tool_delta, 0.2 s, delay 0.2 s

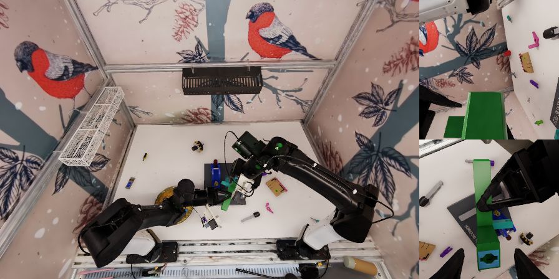R 97 636 321, -33 94 9, -87 -34 37, 53. L 65 705 290, 99 10 12, -13 96 26, 18. Camera 883, -1 77 64, 100 1 0

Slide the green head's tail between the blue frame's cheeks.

R501497500501500500501 L499502502501499500483
